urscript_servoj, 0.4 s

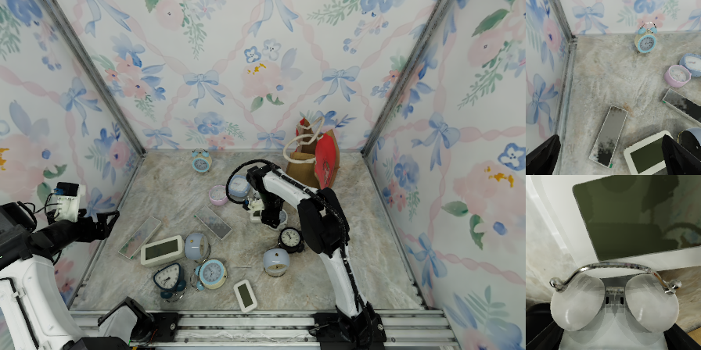R joints 34 132 109 -76 9 -44, 351 -102 39, -6 -22 -97, 98 -20 -2, 78. L joints 47 55 59 -53 39 36, 243 410 260, 80 -5 -59, -7 -100 0, 91. Camera -46 -48 796, 63 0 -78, 0 -100 0
servoj([0.5921, 2.3018, 1.9002, -1.3319, 0.1528, -0.7762]) # right
rq_move(38) # right
servoj([0.8248, 0.9558, 1.0233, -0.9247, 0.6843, 0.6268]) # left
rq_move(1) # left

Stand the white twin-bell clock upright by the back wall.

servoj([0.5959, 2.2312, 1.9634, -1.4371, 0.1627, -0.7682]) # right
rq_move(95) # right
rq_move(0) # left
